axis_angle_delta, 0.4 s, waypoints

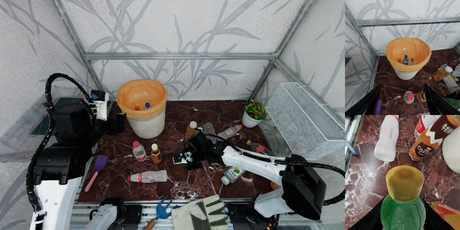R 221 -4 93, 11 54 -83, 96 15 23, 58. L 286 282 394, 90 -9 -43, -11 -99 0, 80. Camera -49 59 795, 64 0 -77, -1 -100 0

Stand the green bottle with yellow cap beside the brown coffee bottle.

right position: 4.6 4.8 3.3; rotation: 0.96 0.11 -0.27 24.2; gripper: 1.7
left position: 0.0 0.0 0.0; rotation: 0.92 0.12 0.38 0.4
